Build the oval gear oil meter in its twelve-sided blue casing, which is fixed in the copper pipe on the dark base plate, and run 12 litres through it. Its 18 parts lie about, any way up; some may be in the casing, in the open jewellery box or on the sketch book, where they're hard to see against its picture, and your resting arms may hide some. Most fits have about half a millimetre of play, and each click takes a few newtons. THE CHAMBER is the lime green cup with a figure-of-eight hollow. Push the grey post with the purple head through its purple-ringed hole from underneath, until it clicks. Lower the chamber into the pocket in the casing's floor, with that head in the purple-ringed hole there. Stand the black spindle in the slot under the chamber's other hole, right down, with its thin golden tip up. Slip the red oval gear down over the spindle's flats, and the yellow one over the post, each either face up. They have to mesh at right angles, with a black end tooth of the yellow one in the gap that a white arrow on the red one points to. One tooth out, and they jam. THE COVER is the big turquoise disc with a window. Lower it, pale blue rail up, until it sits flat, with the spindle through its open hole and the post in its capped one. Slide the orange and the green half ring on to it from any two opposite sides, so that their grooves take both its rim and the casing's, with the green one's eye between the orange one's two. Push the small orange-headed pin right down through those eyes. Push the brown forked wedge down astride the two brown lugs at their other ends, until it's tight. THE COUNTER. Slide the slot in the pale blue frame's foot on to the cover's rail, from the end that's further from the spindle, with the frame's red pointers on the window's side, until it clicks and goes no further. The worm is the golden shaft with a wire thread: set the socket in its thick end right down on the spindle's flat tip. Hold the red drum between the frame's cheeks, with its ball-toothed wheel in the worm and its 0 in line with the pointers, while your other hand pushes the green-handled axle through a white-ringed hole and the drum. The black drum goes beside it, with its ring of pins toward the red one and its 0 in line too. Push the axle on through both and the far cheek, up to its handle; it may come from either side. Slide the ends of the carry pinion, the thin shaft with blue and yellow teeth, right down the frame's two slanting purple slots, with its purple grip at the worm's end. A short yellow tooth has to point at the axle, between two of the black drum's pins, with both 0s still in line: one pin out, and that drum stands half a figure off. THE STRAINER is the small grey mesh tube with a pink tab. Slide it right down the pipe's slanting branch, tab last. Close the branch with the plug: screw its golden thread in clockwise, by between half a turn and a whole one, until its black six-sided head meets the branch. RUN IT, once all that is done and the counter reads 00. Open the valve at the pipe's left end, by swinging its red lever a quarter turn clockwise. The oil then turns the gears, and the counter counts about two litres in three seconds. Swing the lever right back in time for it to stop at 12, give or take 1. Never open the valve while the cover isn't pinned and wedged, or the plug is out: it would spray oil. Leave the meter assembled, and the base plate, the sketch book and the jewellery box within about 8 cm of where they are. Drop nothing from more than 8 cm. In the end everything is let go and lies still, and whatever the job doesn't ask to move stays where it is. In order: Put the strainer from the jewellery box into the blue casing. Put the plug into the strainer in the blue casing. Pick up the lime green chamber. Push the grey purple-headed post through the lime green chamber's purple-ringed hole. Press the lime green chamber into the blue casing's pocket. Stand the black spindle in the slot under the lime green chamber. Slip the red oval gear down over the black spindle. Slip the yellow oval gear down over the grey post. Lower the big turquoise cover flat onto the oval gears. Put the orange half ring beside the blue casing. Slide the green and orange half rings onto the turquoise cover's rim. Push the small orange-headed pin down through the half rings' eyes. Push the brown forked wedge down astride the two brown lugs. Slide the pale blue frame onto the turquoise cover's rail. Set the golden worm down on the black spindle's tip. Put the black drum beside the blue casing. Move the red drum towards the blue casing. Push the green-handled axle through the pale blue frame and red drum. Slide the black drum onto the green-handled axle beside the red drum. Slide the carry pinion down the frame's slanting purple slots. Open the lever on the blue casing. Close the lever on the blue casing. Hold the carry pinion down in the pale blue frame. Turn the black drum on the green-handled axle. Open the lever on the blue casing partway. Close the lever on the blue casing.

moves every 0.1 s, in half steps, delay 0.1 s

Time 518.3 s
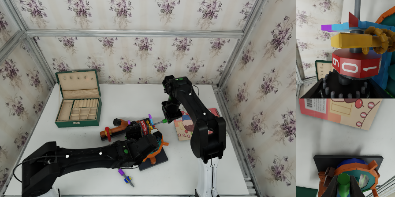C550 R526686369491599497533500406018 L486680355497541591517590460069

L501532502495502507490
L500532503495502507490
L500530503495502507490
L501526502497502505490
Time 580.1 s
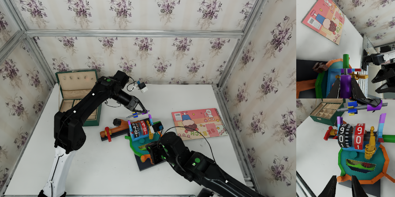C550 R501675332445561557582526551024 L498671373582551475524429434016

L501496502
hold
hold
hold
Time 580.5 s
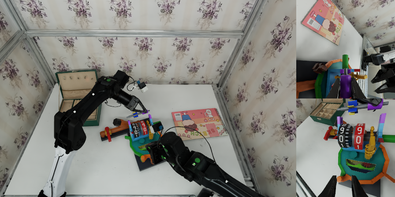C550 R501675332445561557582526551024 L498671373582551475523429433017

L502504496
L504508492
L503510490
L503506488503502500490
L503494490506502498490
L501488492508502497490
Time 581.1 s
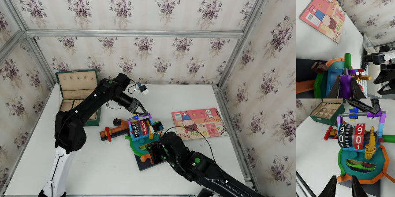C550 R501675332445561557582526551024 L499675372581551473524427436017

L503488490509502498490
L501486492509502498490
L501486492507502499490
L501486492507502499490
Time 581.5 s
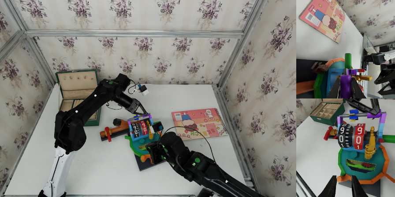C550 R501675332445561557582526551024 L499675372582551473524427436017

L501486492507502499490
L501486492507502499490
L501486492507502499490
L499486493507502499490
L499490496
L497492500
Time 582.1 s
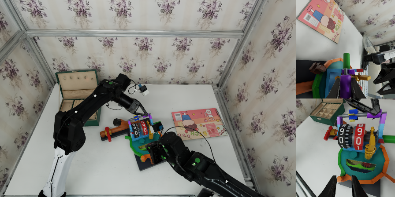C550 R501675332445561557582526551024 L499674370582551473523428434017

L495496504
L495496507
L495496507
L497498505
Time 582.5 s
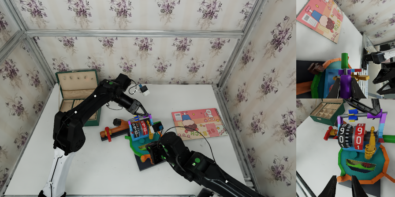C550 R501675332445561557582526551024 L500674370581551473522429433017

L497500505
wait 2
L498500504
L497500505502498499490
L497502502
L500504500
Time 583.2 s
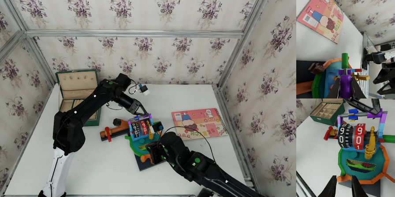C550 R501675332445561557582526551024 L500674370581552473522430432017

L500504500
L500506500
L502508499
L502508496
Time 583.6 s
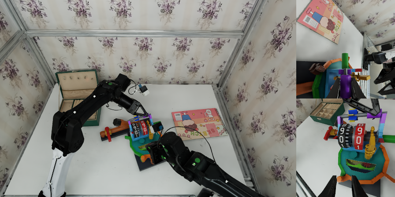C550 R501675332445561557582526551024 L500674370582551474522431431017

L502508496
L502506496
L502508496
L502510496
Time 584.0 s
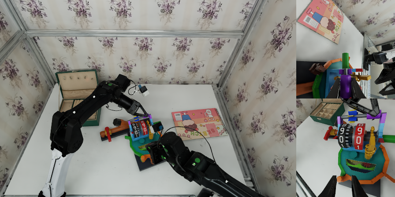C550 R501675332445561557582526551024 L499674370582551475522431431017

L501512494
L502512493
L502514493
L502514493
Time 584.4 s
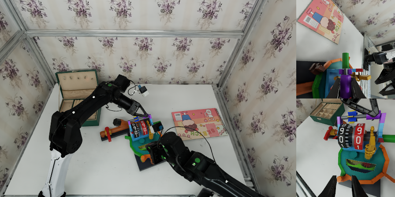C550 R501675332445561557582526551024 L499674369582551475522431431017

L504516492
L504516492
L504516492494500502490
L502516493494500502490
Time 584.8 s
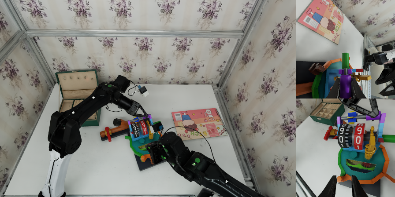C550 R501675332445561557582526551024 L499675369583551476522431431017

L502516493494500502490
L503514495495500504490
L503514495495500504490
L502512496
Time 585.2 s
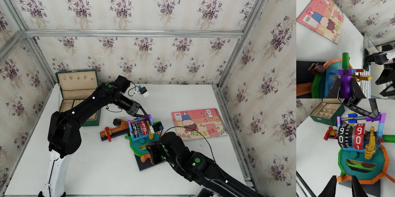C550 R501675332445561557582526551024 L500675369583551476522431431017

L502512496
L500510497
L500508497
L500506500
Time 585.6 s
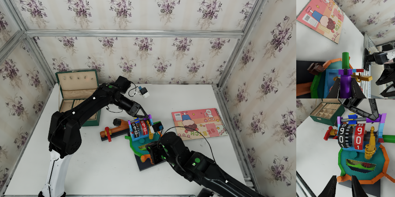C550 R501675332445561557582526551024 L500676368582551475522431431017

L500506500
L500506500
L500506500
L500506500
L500504500
L500506500
L500504500
L500504500
L500504500
L501504502
L500504500
L500504500
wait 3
L502504499
L502504499
L500506497
L502506496
L502506496
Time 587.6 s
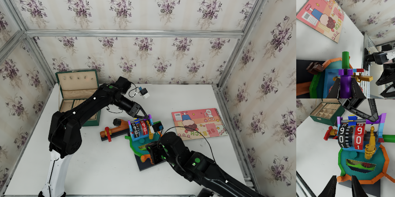C550 R501675332445561557582526551024 L500676368582551475523430433017

L500500500
L500500500500500500490
hold
hold
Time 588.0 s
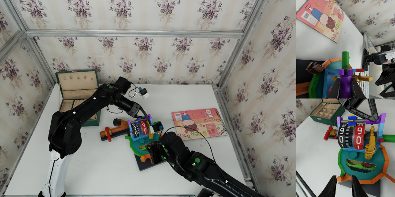C550 R501675332445561557582526551024 L500676368582551474523429433017

hold
L501498502
L501498502502500499514
L501498502502500499513
L501498502502500499511
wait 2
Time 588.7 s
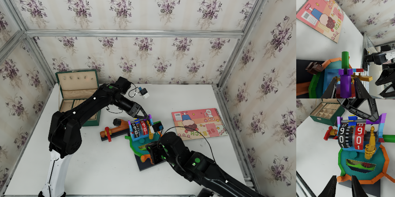C550 R501675332445561557582526551024 L500676368582551474523429433028

hold
L492496503
L487492505
L478486507
L473480508
L457468516
L446458522
L430454511501490507508
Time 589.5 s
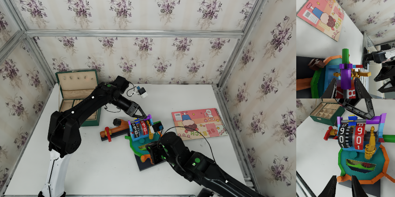C550 R501675332445561557582526551024 L497675369582552474524429433028

L418454496497480515508
L429460484495480517500
L426444477500472520500
L421432480503466523500
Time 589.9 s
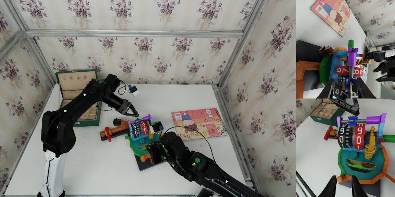C550 R501675332445561557582526551024 L487673369580556478533428439036

L414440481502460529500
L413446487502456532500
L416464484499456534500
L420478482497454535500
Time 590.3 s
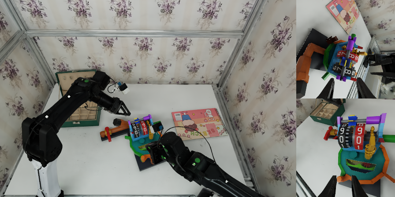C550 R501675332445561557582526551024 L476666366575566491552434446036

L427488481496454537500
L430492481497452538500
L435494485498452537500
L438500483498452537500
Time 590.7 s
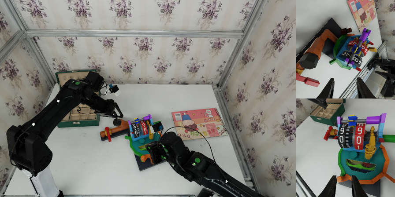C550 R501675332445561557582526551024 L467666363562578501572443461036

L444506480498452537500
L450512478498452537500
L454518480500452536500
L454520483501450537500
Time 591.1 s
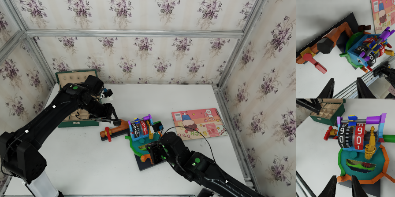C550 R501675332445561557582526551024 L461670359546588508588457479036

L457524488503450536500
L461526490506448536500
L464532490507448535500
L465534492509448534500
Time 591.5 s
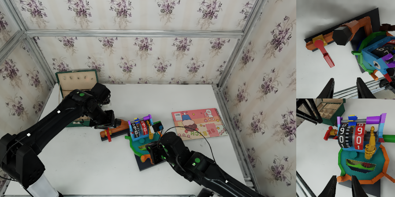C550 R501675332445561557582526551024 L457678354526596511596474499036

L470514501511460524500
L474510505512464521500
L475510507510468520500
L477518503508470519500
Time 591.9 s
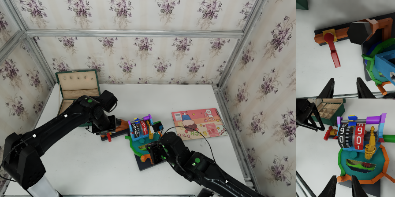C550 R501675332445561557582526551024 L456684352512598514598486515036

L479522499505474519500
L480518503505480516500
L481516505505482513500
L484514505505484513500
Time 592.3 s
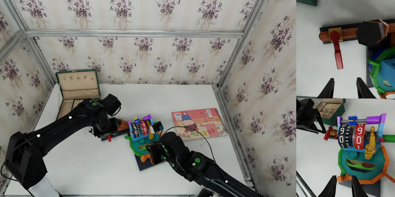C550 R501675332445561557582526551024 L455687351504599515597492524036

L485514504505484513500
L485516504505486513500
L483516501504486515500
L481512502504486512500
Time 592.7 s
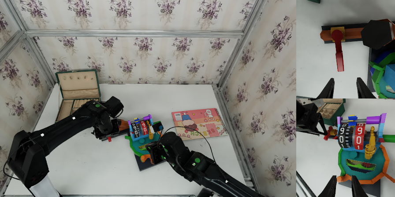C550 R501675332445561557582526551024 L455690351500599515596496528036

L484506505506490511500
L484502505505492509500
L485498507506494508500
L487498505505496506500
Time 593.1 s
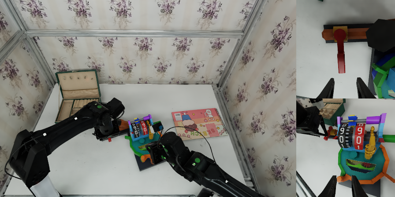C550 R501675332445561557582526551024 L455691350498599515595497531036

L487498505505496506500
L487498503505496506500
L490498503
L493496501
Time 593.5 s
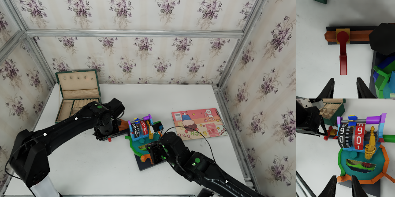C550 R501675332445561557582526551024 L454692351495599516594499533036

L497494500
L500496500
L502496499
L502496499
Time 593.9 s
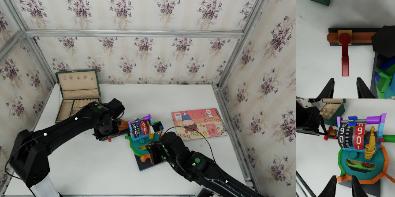C550 R501675332445561557582526551024 L453692351494598517594500533036

L502496499
L500496497
L500496500
L500496500
L500496500
L499496498
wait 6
L498516501
L498528504
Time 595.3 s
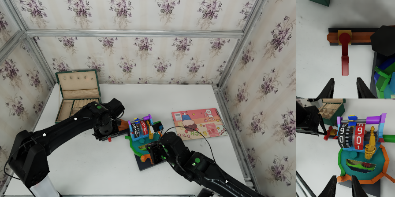C550 R501675332445561557582526551024 L453691351494598518594500533036

L499526506
L504524512500500497500
L507524515
L504528515
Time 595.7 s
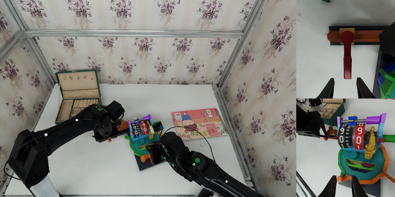C550 R501675332445561557582526551024 L452694350493598517594501533036

L503530513
L503530513
L504532512
L503532510
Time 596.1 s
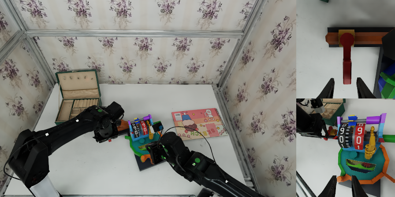C550 R501675332445561557582526551024 L452697351494598518594500534036

L503532510494502499500
L503528510
L503524510
L503522508496502501483
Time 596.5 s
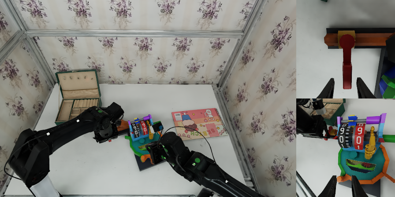C550 R501675332445561557582526551024 L452698351494598518594499534036

L505520506496500501483
L505520506496500501491
L505520506
L505516506
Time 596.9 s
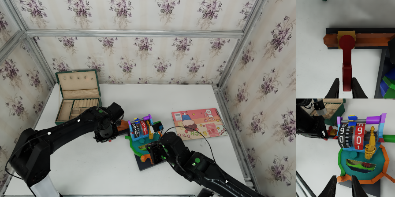C550 R501675332445561557582526551024 L452700352494598517594500533020

L502506506
L502498506
L502496503
L502496503
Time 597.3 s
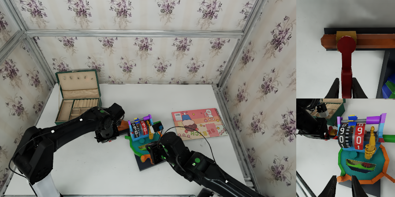C550 R501675332445561557582526551024 L452701352494599515594501534020

L502496503
L502496503
L501496502
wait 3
L493500498501516502500
L485498497501532502500
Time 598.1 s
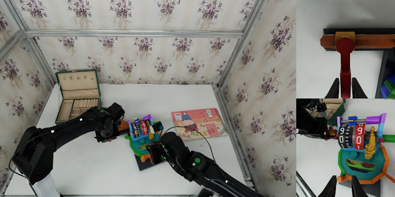C550 R501675332445561557582526551024 L452701352494599516594500533020

L478500494501544504500
L470498491499550506500
L467494490501554507500
L460494488500554510500
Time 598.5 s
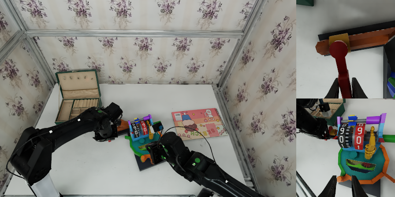C550 R501675332445561557582526551024 L451702353498599517599500514020

L457494491501556512500
L455494492504556512500
L455496497504556512500
L454494500505556513500
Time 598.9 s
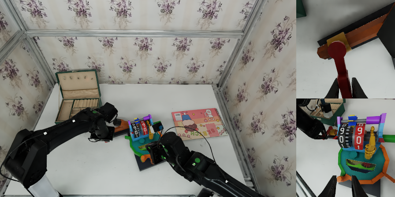C550 R501675332445561557582526551024 L448702353500599517599502487020

L457496503505556513500
L457496506508556514500
L459494509510556513500
L459496512510556513500
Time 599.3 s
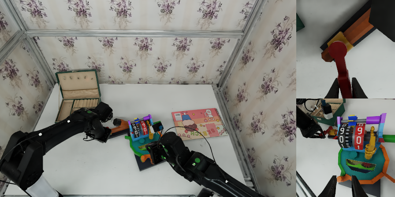C550 R501675332445561557582526551024 L444702353502599517592505461020

L461496515510556510500
L462496517510556510500
L464496518511554511500
L468496520513556510500
